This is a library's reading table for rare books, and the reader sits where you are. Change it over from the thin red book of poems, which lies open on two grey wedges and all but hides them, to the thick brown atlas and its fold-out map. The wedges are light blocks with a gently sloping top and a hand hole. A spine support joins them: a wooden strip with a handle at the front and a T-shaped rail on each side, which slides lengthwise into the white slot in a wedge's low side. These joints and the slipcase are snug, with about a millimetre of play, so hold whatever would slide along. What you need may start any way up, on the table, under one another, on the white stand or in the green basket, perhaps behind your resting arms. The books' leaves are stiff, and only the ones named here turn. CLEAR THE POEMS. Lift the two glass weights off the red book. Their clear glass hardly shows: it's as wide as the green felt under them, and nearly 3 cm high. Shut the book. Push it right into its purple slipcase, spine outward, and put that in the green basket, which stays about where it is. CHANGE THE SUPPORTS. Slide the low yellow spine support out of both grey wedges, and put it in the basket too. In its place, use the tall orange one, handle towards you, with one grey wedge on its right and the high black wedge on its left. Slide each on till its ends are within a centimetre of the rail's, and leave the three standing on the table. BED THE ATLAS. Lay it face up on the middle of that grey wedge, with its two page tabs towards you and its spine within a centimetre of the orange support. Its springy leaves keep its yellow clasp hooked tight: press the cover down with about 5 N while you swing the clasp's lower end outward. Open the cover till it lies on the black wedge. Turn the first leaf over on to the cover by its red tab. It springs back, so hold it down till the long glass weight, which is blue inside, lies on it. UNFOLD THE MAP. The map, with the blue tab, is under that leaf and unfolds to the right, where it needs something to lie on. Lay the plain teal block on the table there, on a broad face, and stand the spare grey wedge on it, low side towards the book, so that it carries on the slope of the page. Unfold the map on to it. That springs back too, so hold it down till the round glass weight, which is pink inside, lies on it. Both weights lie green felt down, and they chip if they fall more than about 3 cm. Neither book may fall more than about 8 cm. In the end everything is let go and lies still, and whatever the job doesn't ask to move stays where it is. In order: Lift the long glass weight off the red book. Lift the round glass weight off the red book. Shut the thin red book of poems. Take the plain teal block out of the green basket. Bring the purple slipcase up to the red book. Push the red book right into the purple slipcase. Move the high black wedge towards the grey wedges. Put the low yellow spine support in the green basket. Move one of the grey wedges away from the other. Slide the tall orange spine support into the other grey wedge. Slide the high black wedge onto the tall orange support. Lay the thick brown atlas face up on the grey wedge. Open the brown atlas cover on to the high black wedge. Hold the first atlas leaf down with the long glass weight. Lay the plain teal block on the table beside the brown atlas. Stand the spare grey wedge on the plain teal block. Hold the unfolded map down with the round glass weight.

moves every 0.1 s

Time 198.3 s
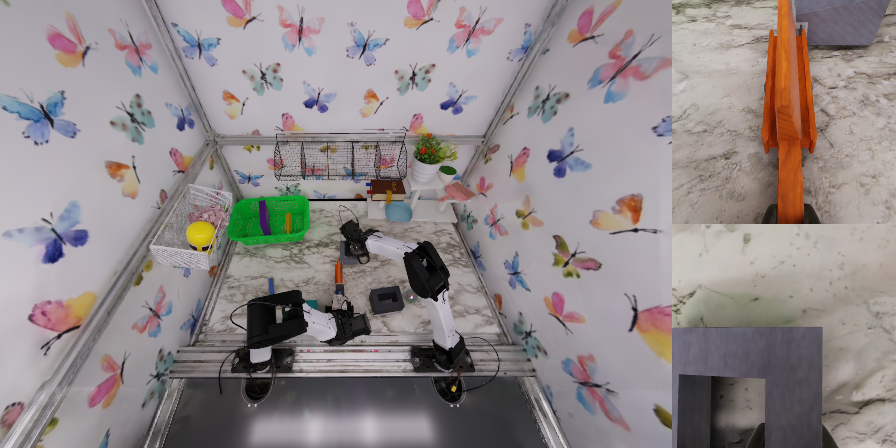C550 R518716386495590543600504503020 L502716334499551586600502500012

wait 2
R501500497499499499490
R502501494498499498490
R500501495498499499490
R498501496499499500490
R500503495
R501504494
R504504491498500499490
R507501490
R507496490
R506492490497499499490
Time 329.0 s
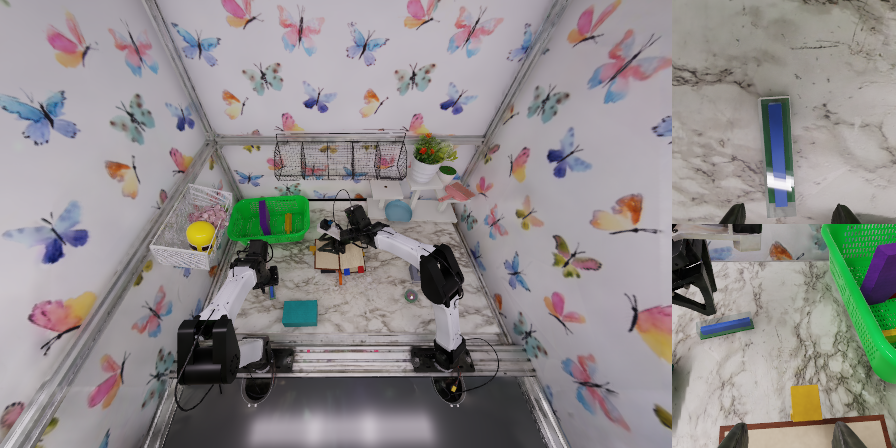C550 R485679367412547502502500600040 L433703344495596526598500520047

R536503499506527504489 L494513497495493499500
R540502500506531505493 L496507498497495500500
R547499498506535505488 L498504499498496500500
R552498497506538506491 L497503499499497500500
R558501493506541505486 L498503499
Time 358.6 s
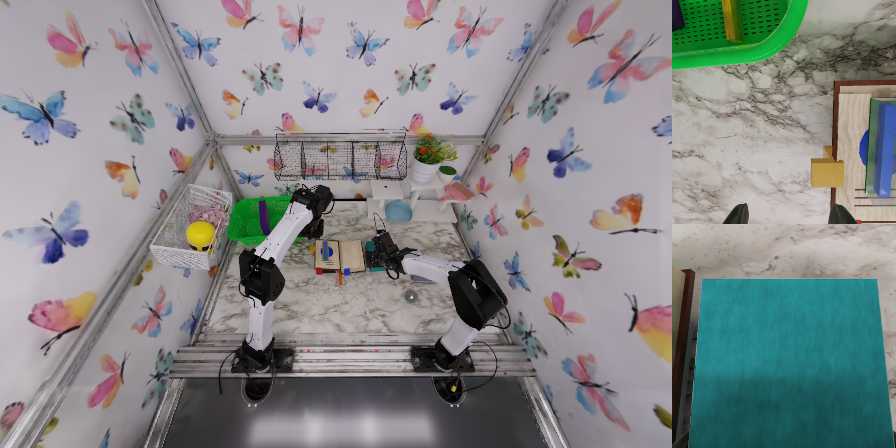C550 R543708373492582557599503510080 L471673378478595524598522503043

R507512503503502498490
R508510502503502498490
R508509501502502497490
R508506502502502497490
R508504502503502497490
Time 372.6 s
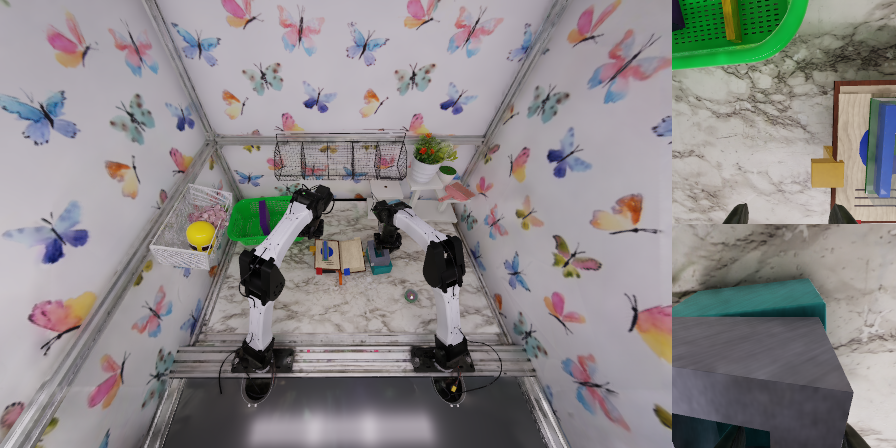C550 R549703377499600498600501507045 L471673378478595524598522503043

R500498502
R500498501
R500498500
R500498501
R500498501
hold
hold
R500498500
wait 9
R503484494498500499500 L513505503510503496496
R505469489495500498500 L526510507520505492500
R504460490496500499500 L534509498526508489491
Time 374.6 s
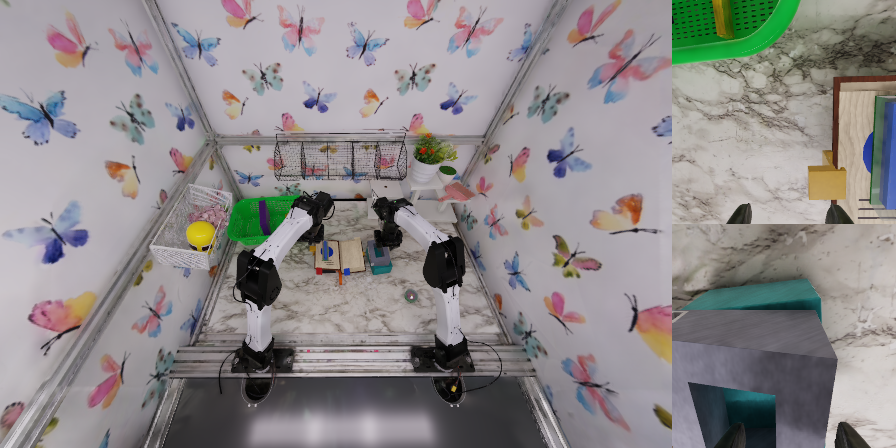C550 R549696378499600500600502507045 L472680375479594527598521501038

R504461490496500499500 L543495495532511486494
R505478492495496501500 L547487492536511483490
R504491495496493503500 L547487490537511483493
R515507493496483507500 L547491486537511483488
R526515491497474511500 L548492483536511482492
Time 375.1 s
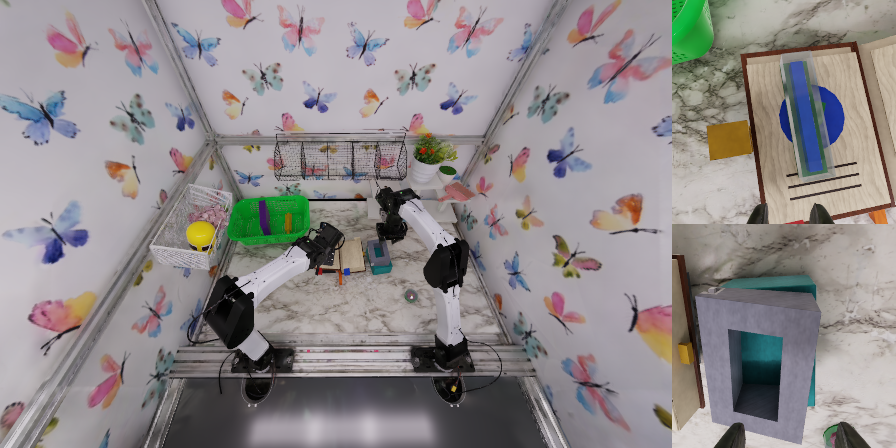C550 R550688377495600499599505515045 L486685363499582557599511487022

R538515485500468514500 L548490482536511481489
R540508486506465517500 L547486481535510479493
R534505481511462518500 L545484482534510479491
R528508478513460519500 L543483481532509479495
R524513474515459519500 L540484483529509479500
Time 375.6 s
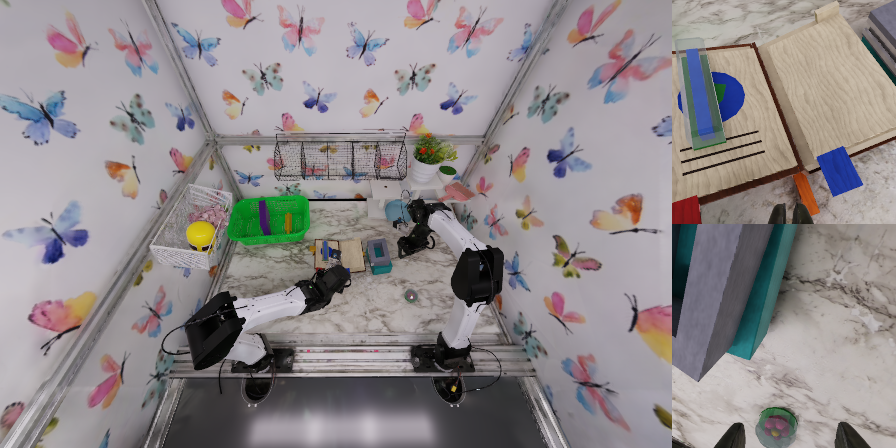C550 R568692365480598496585519549045 L500692349522559578595503470006

R523516472517460518500 L538485484526509479500
R519518469520460518500 L530496493520507482493
R516518467522461517500 L525511499515505486493
R511519465525462516500 L516525505509503492500
R508521463526463515500 L510530507506502495500
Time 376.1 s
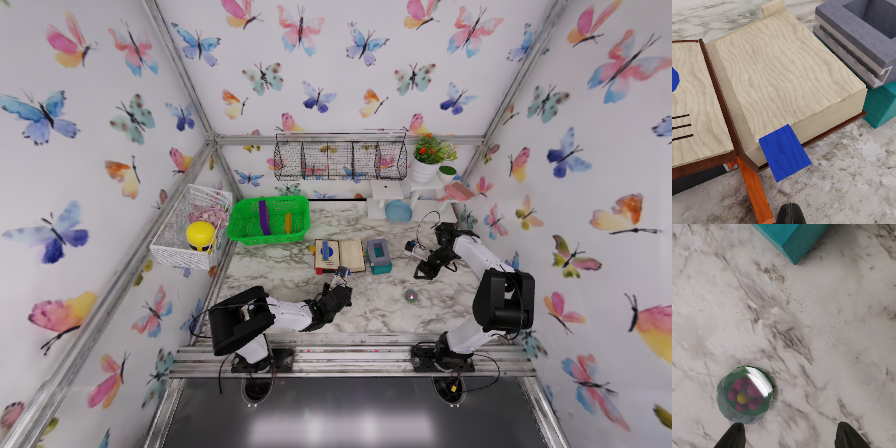C550 R580700347464593502555520581045 L507704345533546583593501462000

R503520464525467513517 L506524507504501497500
R500518468524470511517 L504521505502501499500
R498512476519477509525 L503507504
R497508481514482507516 L503499503502501497500
R496504490509488506509 L504494501502501496500
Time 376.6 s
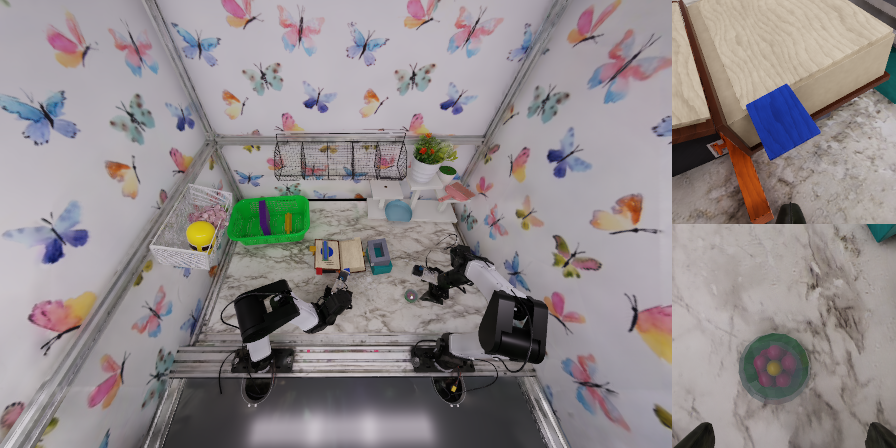C550 R583706334456589509529504596077 L508712346532547583592504462000

R495503494506492505500 L503494501502501496500
R494502496503495505500 L503495500501501497500
R494502496502497505500 L503495500501501497500
R495502496501499505500 L502496500
R495502495500499505500 L502497500
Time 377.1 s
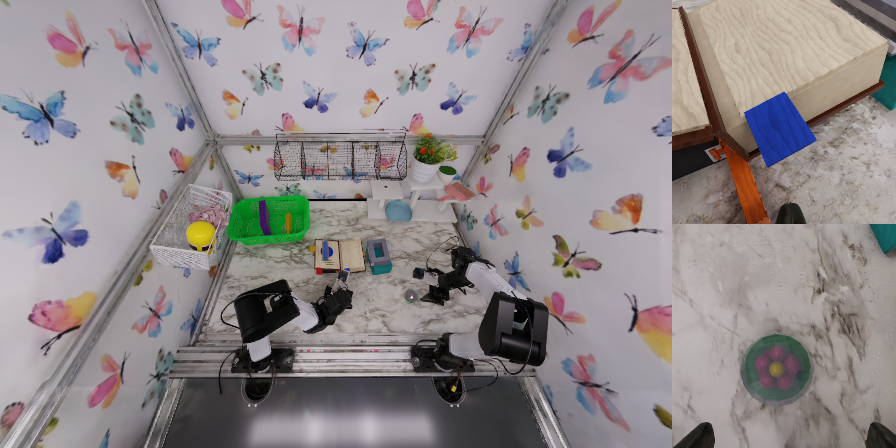C550 R582706334455589510524501597077 L508711346533545583592503462000

R496502496500499504500 L501498500
R497501498
R498500498
R499500499
hold
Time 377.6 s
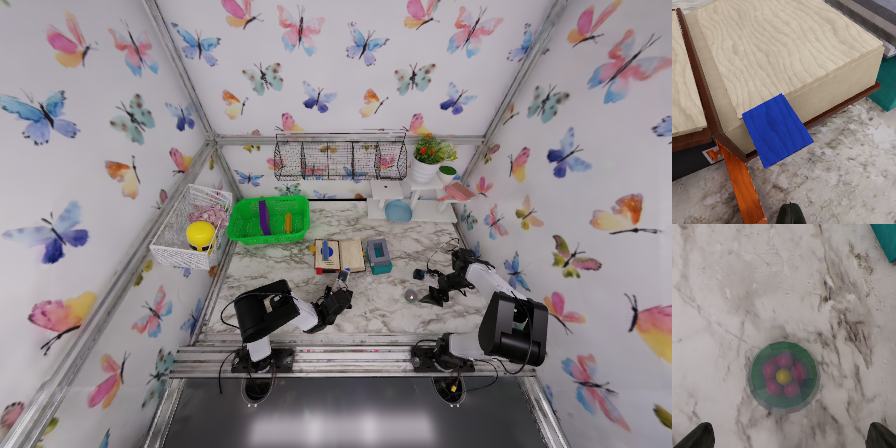C550 R581707333451587510523501597077 L508711346534545583592502461000

hold
R497509503501501499500
R494517506503501499500
R495515506503502499500
R494514508
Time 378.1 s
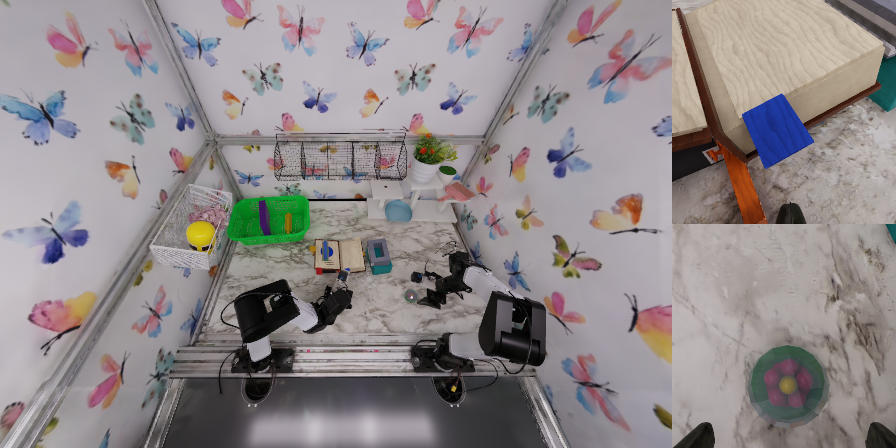C550 R580711333452587512524500597077 L508711346534545583592502461000

R493512509
R491515507
R491515505499501500500
R493513505
R494511504
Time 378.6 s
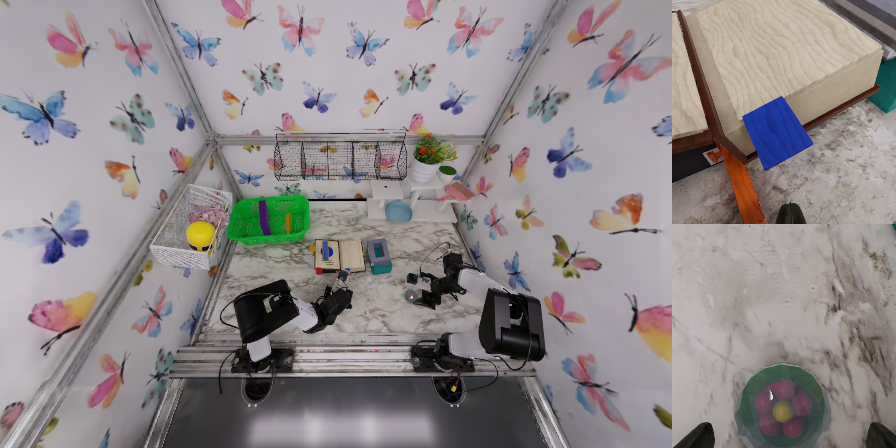C550 R578715334452587513524498597077 L509711346534545583592502461000

R494510503
R494510502498501500500
R494510500496501500500
R494509499495501500500
R496507498496501500500
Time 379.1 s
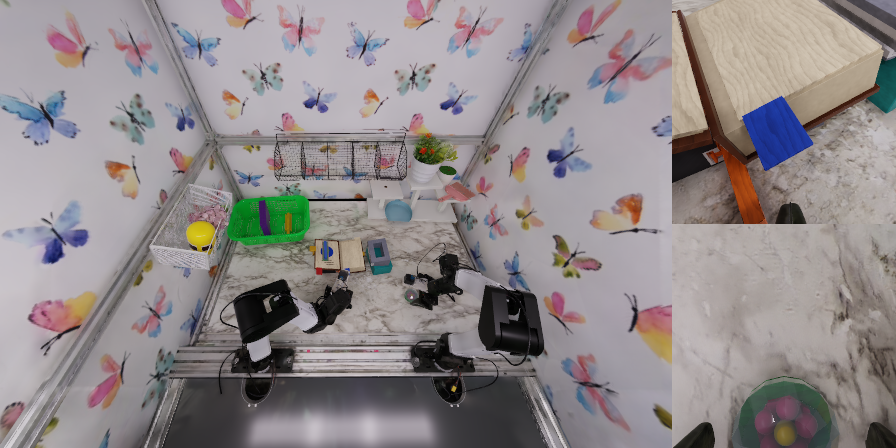C550 R576717334451587512524500597077 L509711346534545583592502461000

R497505499
R498504499498501499493
R498504500498501499493
R498504499
R499503500
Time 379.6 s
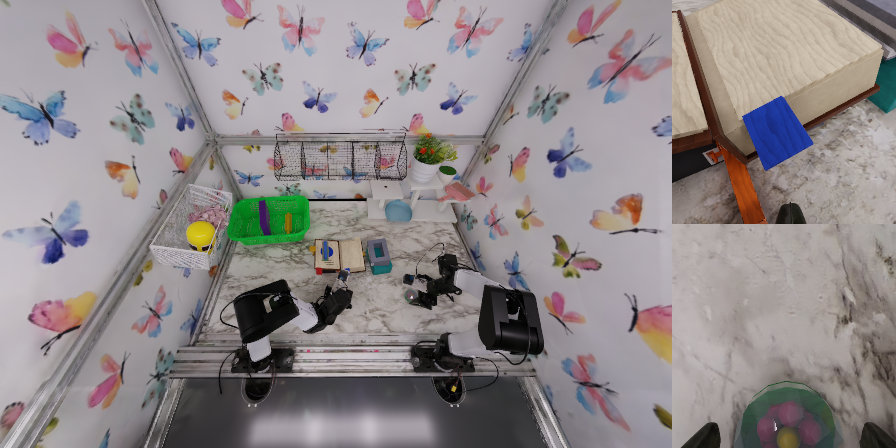C550 R575718334451587511524501597071 L508711346534545583592502461000

R500503499
R501503500
R501502500499500499493
R501501500500500499493
R501500500500500499495
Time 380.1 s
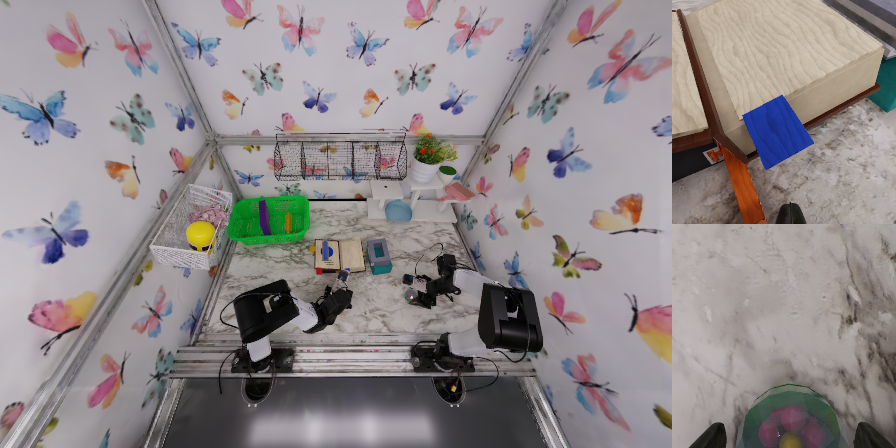C550 R575719334451587510524502597065 L508711346534545583592502461000

hold
hold
hold
R500499500500500500460
R500499500501500500460
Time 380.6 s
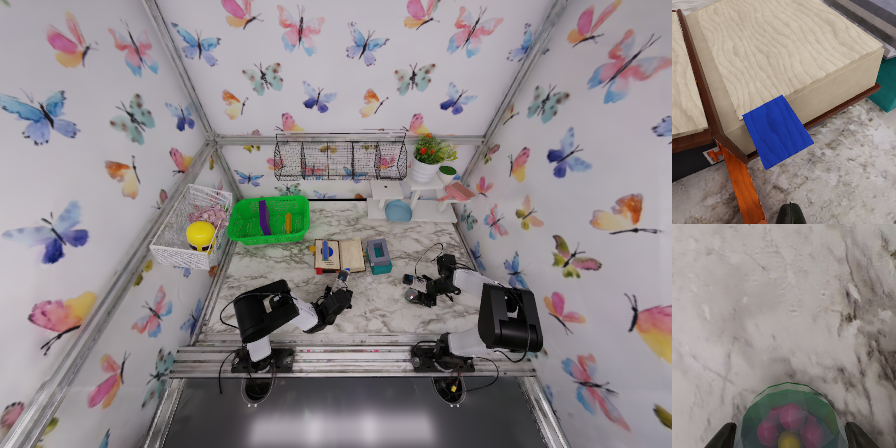C550 R575719334452587510525502597052 L508711346534545583592502461000

R500499500500500500460
R500499500500500500460
R500499500500500501460
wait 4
L505498506501501499500
L510496511501501498500
L512497516
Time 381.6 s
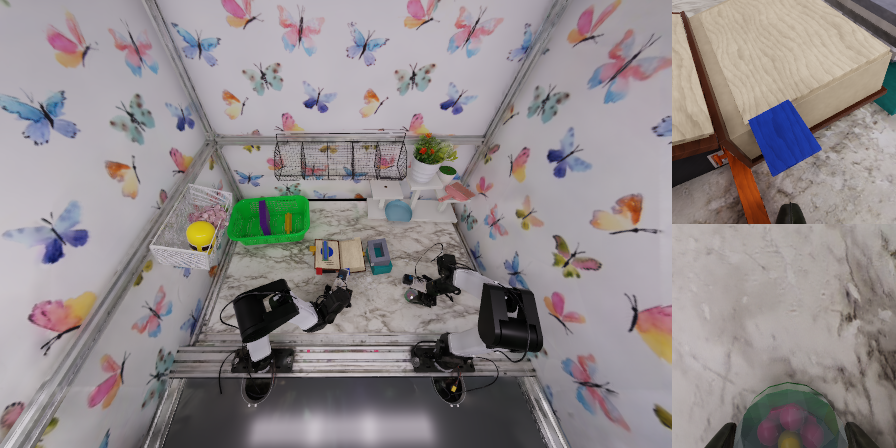C550 R575719334452587510525502597052 L508710348533544583592502462000

L514499518
L511505515499502501500
L507509511498502502500
L503506506498502503500
L499505501497502505500
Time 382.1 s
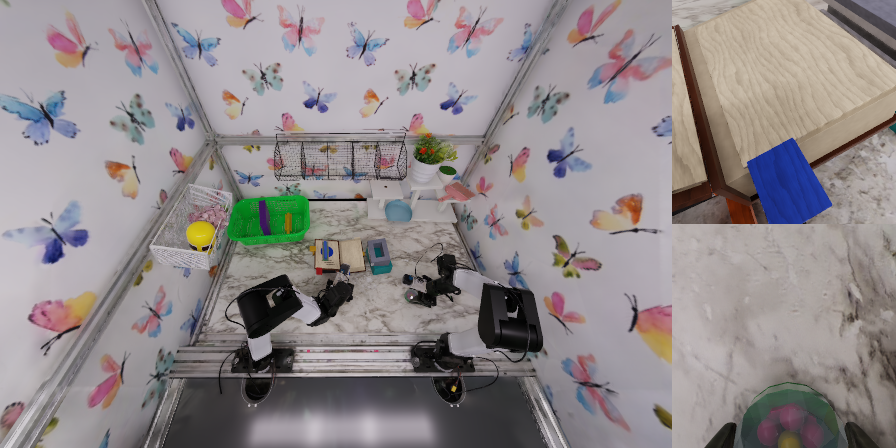C550 R575719334452587510524503597052 L509710352533545583592502462000

L497495501498501504500
L496483500499501503500
L499469501
R500500502 L502463502
R500499499499500500490 L506463503501501500500
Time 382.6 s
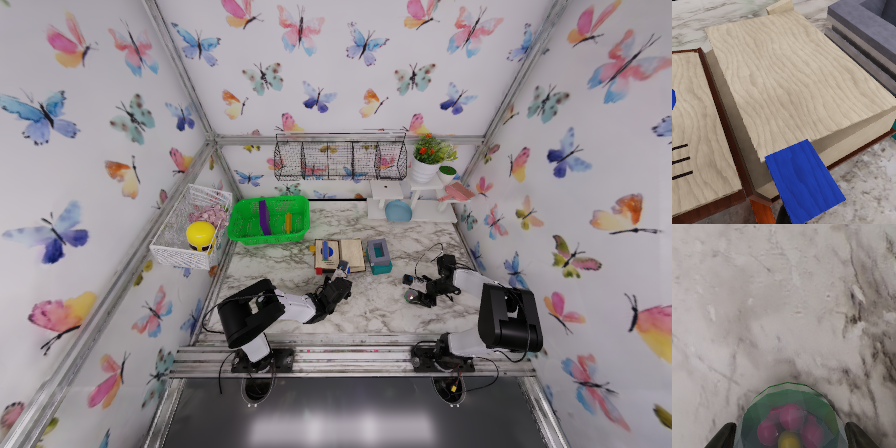C550 R575719333451587509524503597052 L508702352532546583592504462000

R499498496497500500490 L509465504501500500500
R499485493496500500490 L514467504501500500500
R499472492495500500490 L518467503502500500500
R500461496 L522468503
R501458499499500499490 L524470503503499499500
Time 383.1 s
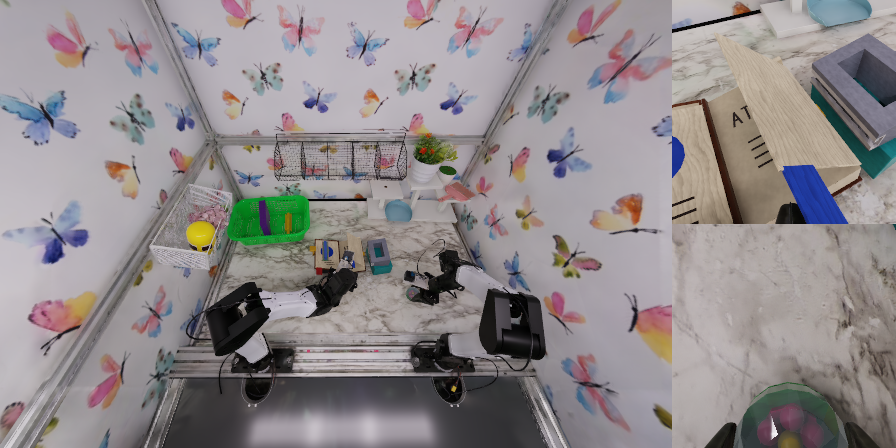C550 R575710333451587508524505597052 L513689355533544584592504462000

R500462507499500497490 L528473502503499498500
R500467514498500495490 L530478502503499498500
R500477513498500495490 L524489501
R499483519497500494490 L524496501501499500500
R499488522495501492490 L525499501500499499500
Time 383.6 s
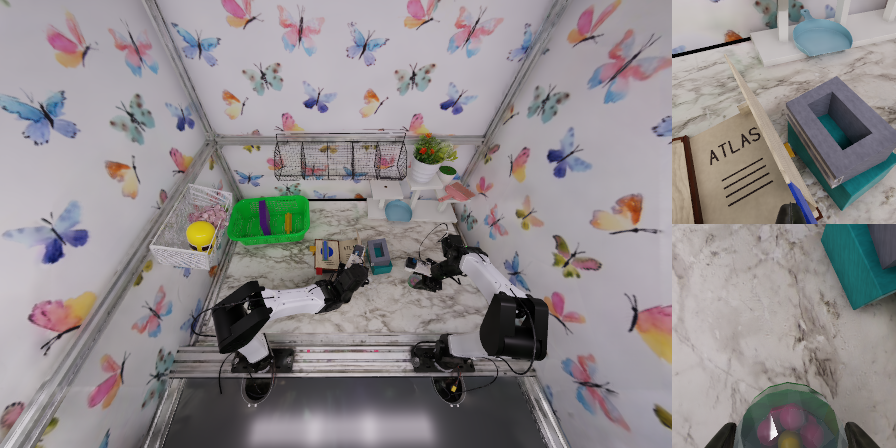C550 R574698341453588509522502597052 L521681355534540585592503462000

R498487527496501492490 L528498502
R496485532497501491490 L531499502501499497500
R494485532497501491490 L531500502502499497500
R494488528497501491490 L529501502502499497500
R492489528498501491490 L530503502502499496500
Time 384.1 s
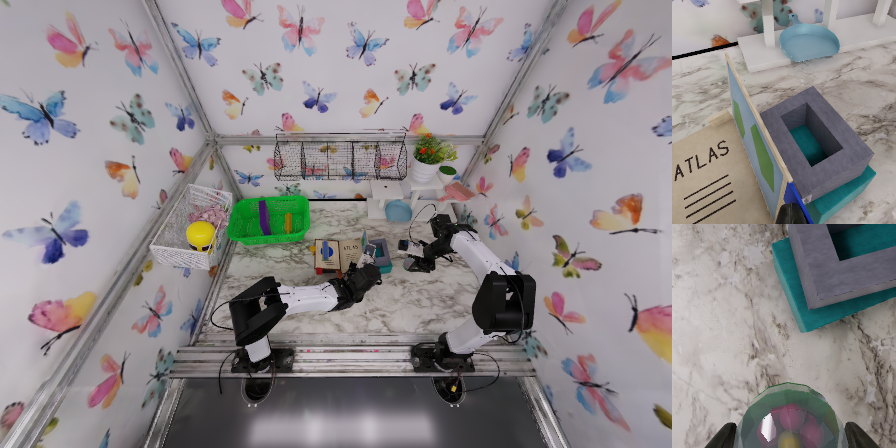C550 R571691354458590508520501598052 L530681356534539586592503462000

R490489528497502490490 L531504502503499495500
R490490527498502491490 L530505502503499495500
R488491528499502491490 L530511501503500495500
R489494524499502491490 L529514501502500496500
R492496519499502492490 L524512500502500496500
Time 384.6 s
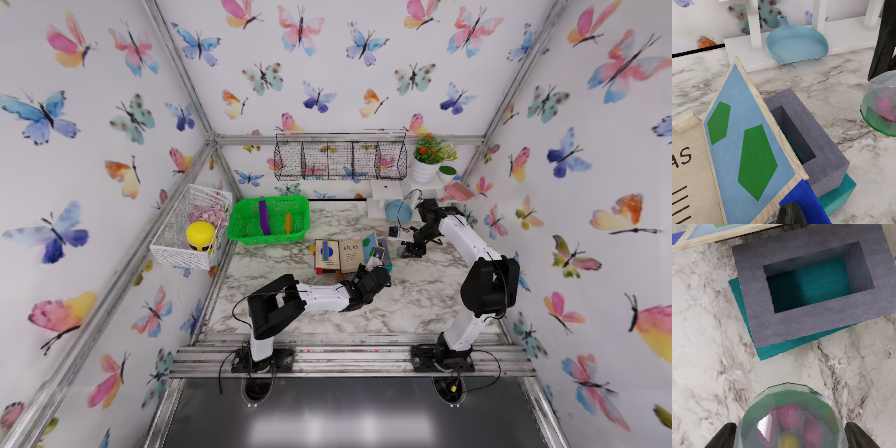C550 R564685367464593507518499598052 L539686357535537586592502462000

R492498516499502493490 L520510500502500496500
R493499514499503493490 L516507499502500496500
R492499515500502494490 L516507499501500497500
R492499514500502494490 L515507499
R496500510500502494490 L514506499
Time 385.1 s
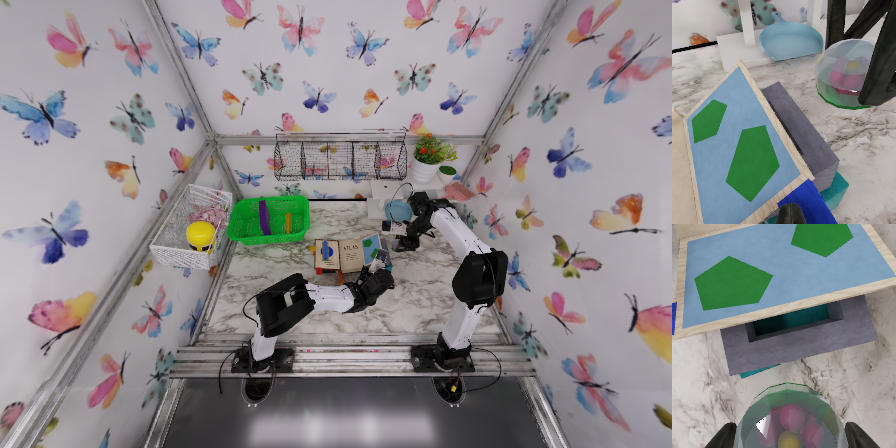C550 R560684372467594506517499598052 L542689357535536586592502461000

R497502509500502495490 L512507498
R497503508501502496490 L511509498501500498500
R497503509501502496490 L511511497500500499500
R496503511502502496490 L510513497
R495502512502501496490 L509514497500500501500
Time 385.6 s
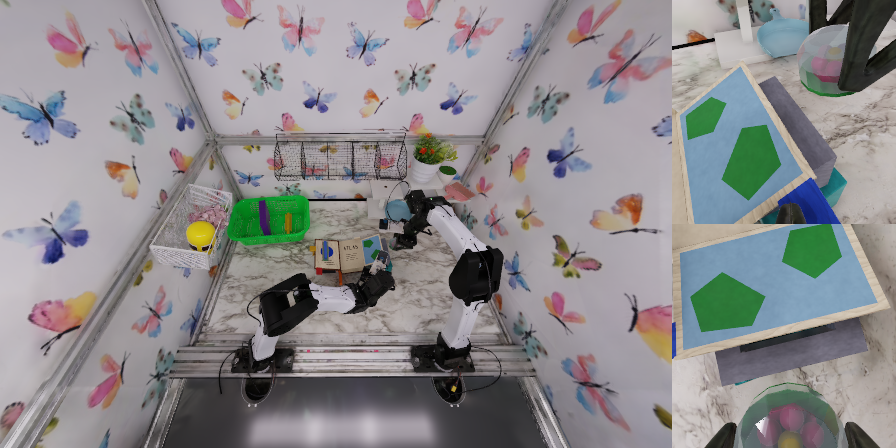C550 R558684374468595506517499598052 L542691357535537586592502461000

R496503511502501496490 L509512497
R498503509502502496490 L508510497
R500503506502502496490 L508507498
R501502506502502497490 L508506498
R501502505502502497490 L508506498
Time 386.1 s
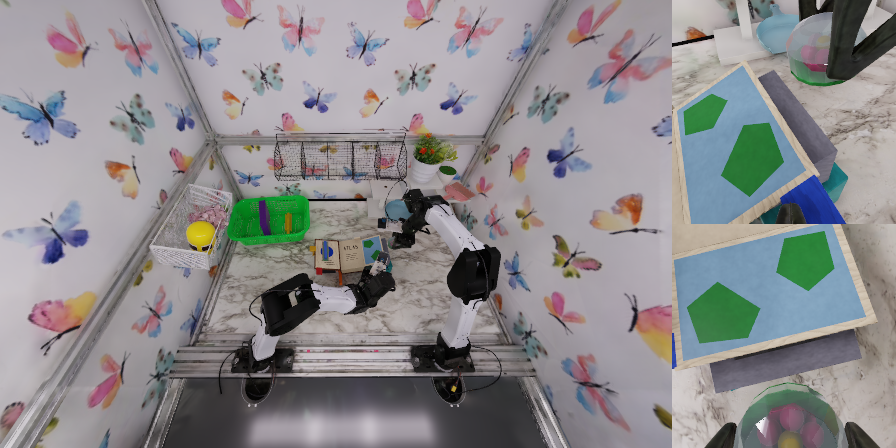C550 R557684375468595506517499598052 L543693357535537586592503461000

R501502505502502497490 L508506498
R500502505502501497490 L507504498
R500502505 L505501499
R500501504 L503497500
R500501503 L501498501
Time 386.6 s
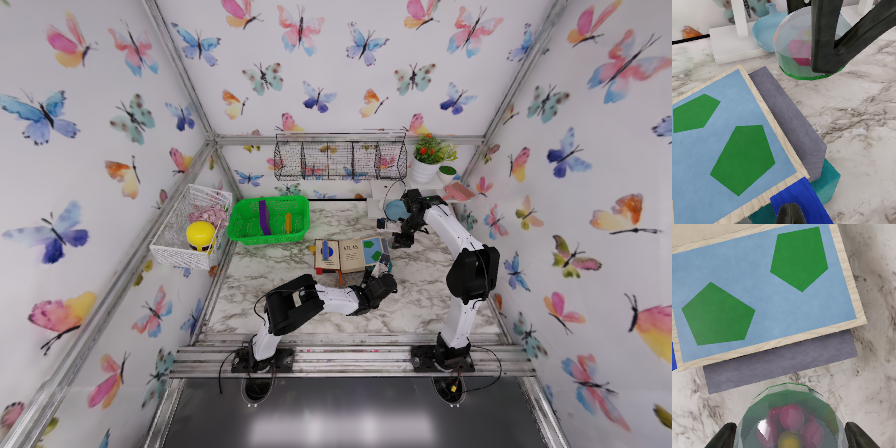C550 R557684375471595508518498598052 L545694356535536586592503461000

R500500502
hold
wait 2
R487498503501501500490
R475497505502501501490
R465497503
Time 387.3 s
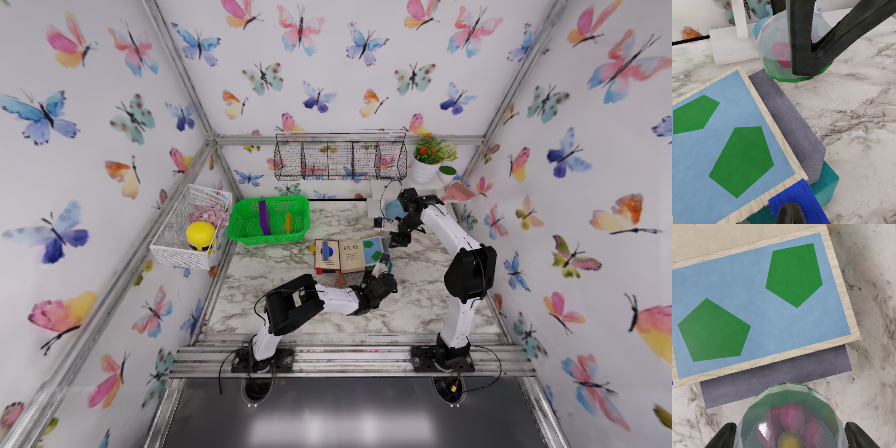C550 R553684376471595509518496598052 L545694356535536586592503461000

R462499500500501501490
R468500500
R474501502
R483505503500502500490
R488509502
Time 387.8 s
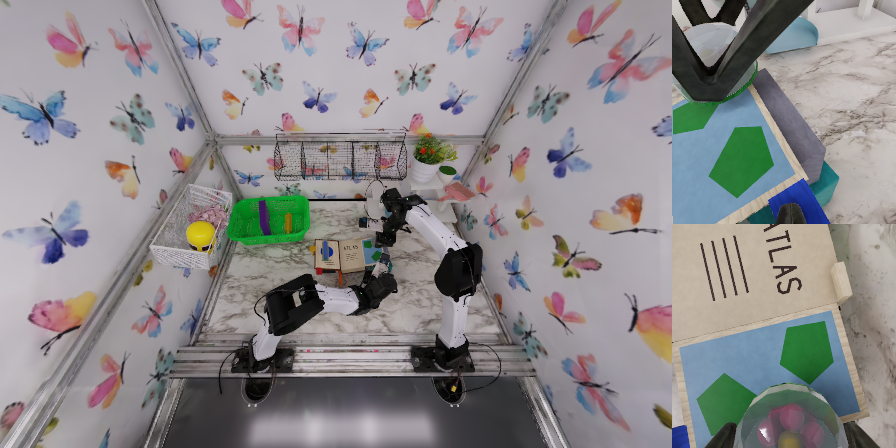C550 R540684377471595509517496598052 L545694356535536586592503461000

R494516502
R497521502501501500490
R499520500
R500517500
R500512501
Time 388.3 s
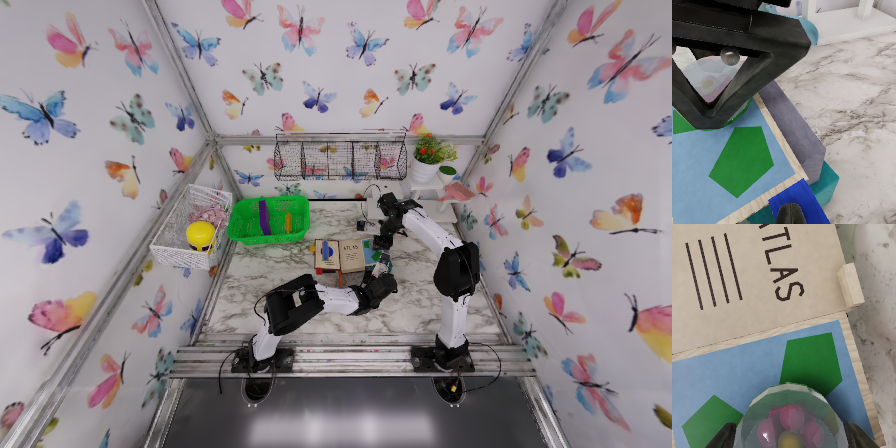C550 R539690377471595509518496598052 L545694356535536586592503461000

R500512499
R501511497
R501509497500500500490
R501507497
R502505496499500500490
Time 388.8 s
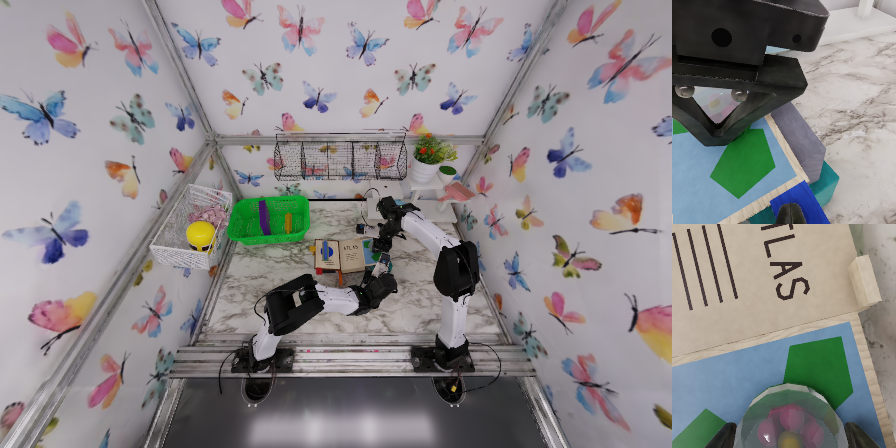C550 R539694377471595509518496598052 L545694356535536586592503461000

R503506494
R503505494
R502504494
R502503494499500499520
R502503494499500499520
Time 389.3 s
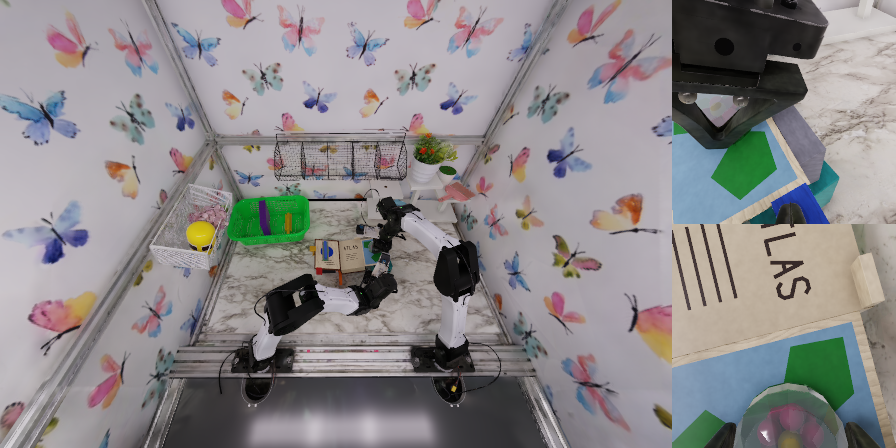C550 R539695377471595509518496598062 L545694356535536586592503461000

R503503494499500499518
R503503494
R502501495
R501497498
R501496499
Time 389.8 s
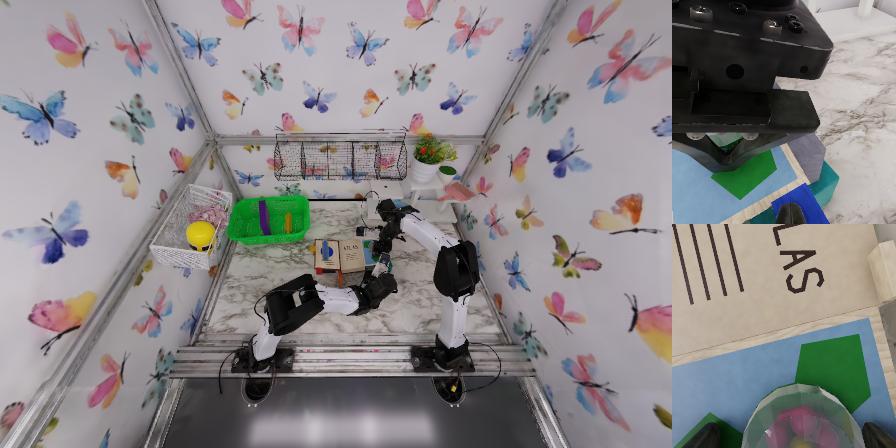C550 R540697376472596507518498598071 L545694356535536586592503461000

R501495499
R500496500
R500497500
hold
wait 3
R501500498498500500500 L494497492499499502500
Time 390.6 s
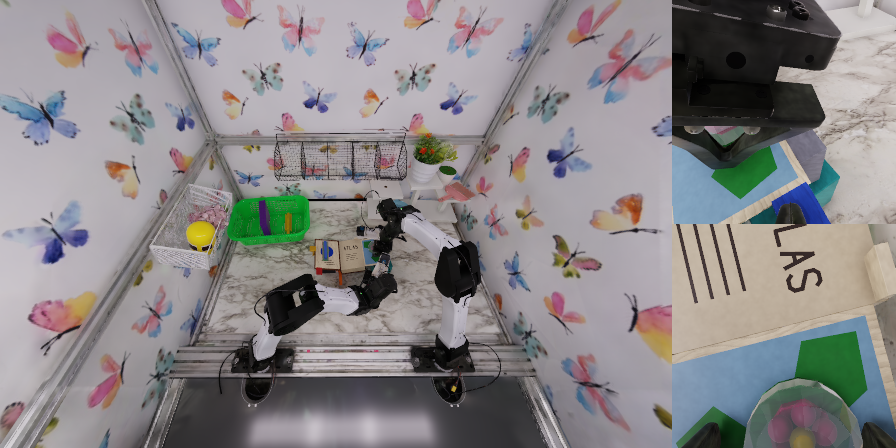C550 R540696376472596508518497598071 L545694356535537586592503461000

R502499496 L488494486498499505500
R505489494497500499500 L481486479498499504500
R508480491496500499500 L477473476
R511472492497500500500 L471466475
R513469493 L468461477502497497500
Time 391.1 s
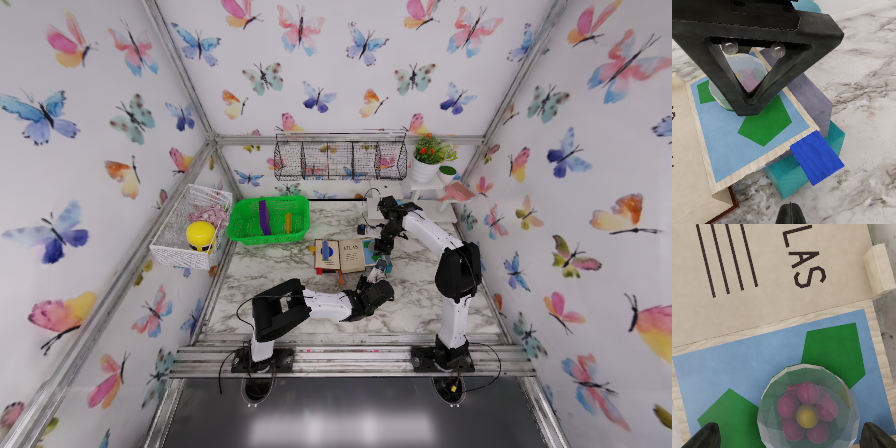C550 R540692374472596506518499598071 L539693349534542584591508460000

R511476492 L473468484502497497500
R520477493 L476471486502497497500
R526479494497499500500 L480475489502497497500
R528479495 L481477489502498497500
R529477497499498501500 L486473491503498494500
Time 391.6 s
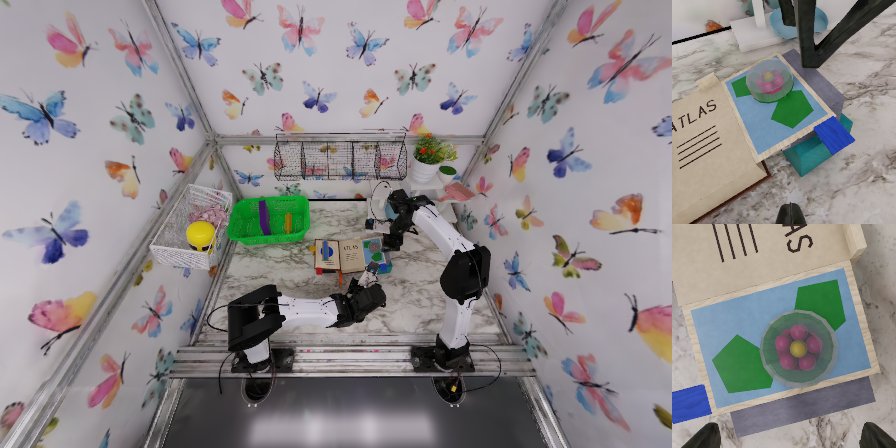C550 R548683373473596507520499598071 L530685342534541585591508460000

R529476496500497502500 L490469493503498492500
R522480497500497502500 L493474495503498493500
R516485499501497502500 L495479497502498494500
R508491500501497502500 L495485499502498496500
R506494500501497503500 L496487499502498497500
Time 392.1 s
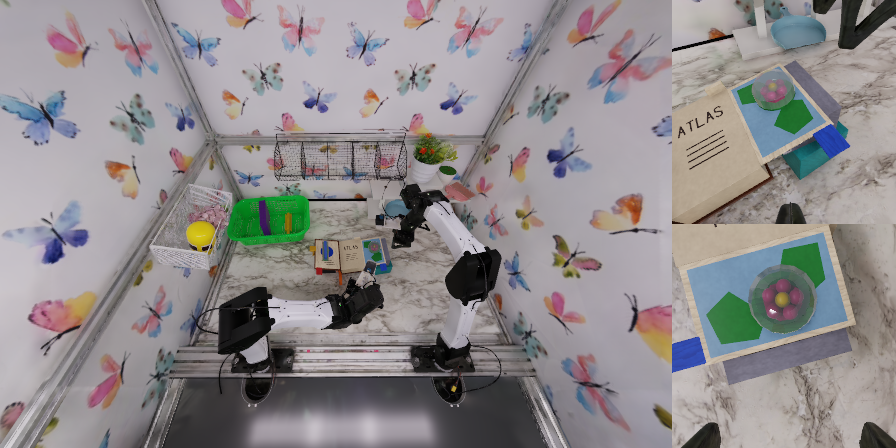C550 R556677374474596508520497598071 L528682341535539585592505460000

R504494500500498503500 L496487500502498497500
R503495500500498503500 L497487500502498496500
R502495500 L497488500501499496500
R501496500 L498491500501499497500
R501496500 L499495500
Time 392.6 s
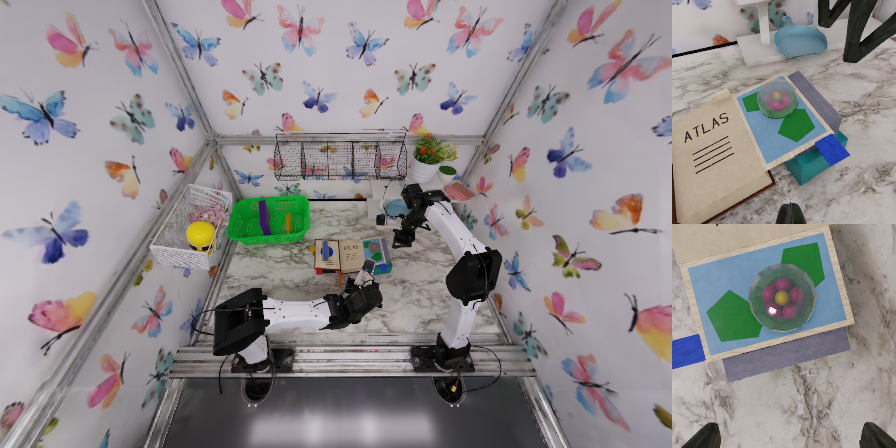C550 R556677374473596509519497598071 L527678341535537586592503462000

R501496500
R501497500
hold
hold
hold
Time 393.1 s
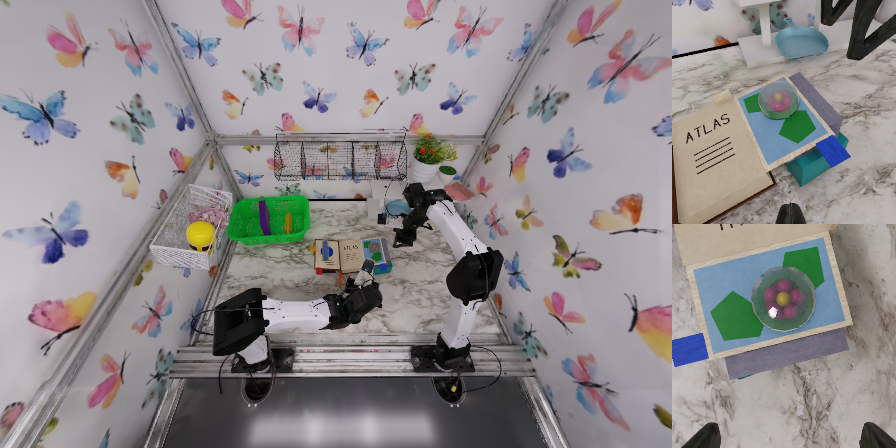C550 R557676374471595508518497598071 L527678341535536587592502462000

hold
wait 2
L501501500500500500540
L501501500500500500540
L501501500500500500540
L501501500500500500531
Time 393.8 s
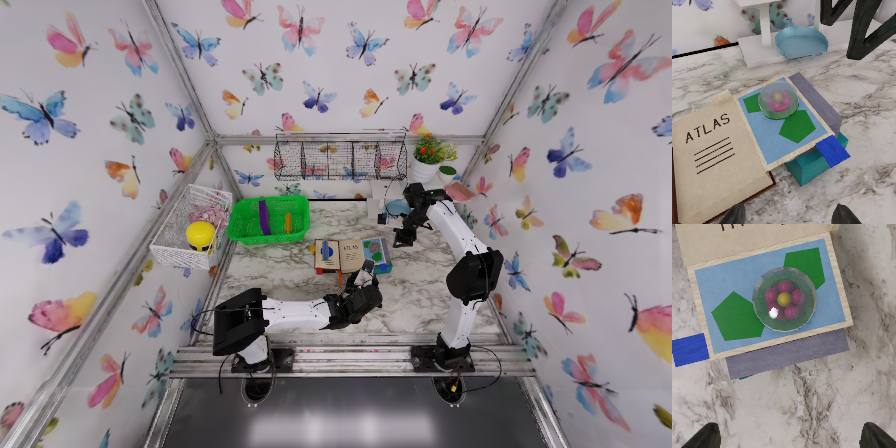C550 R556676373471595508518497598071 L527678341535536587592502462054

L501501500500500500523
L501501500500500500508
hold
hold
hold
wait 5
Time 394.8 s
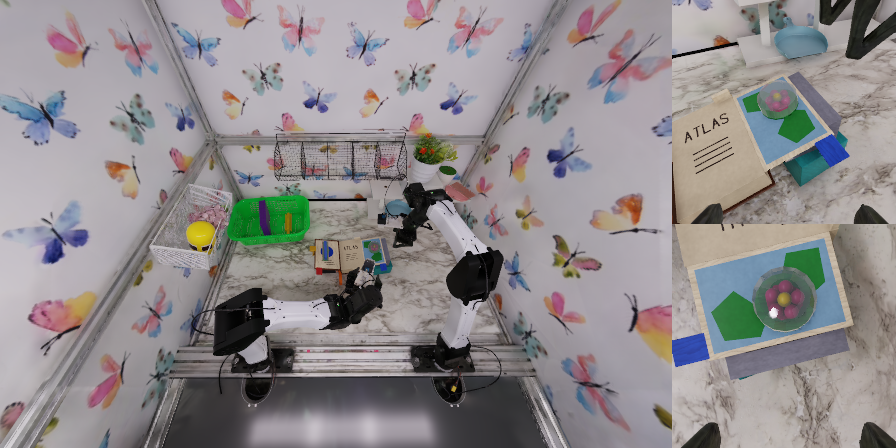C550 R556676373471595508518497598071 L528678341535536587592502462069

hold
hold
hold
hold
hold
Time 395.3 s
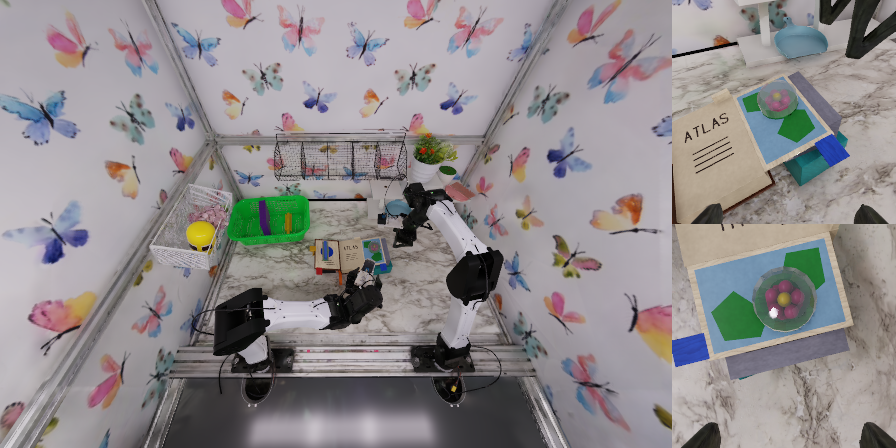C550 R556676373471595508518497598071 L528678341535536587592502462069

hold
hold
hold
hold
hold
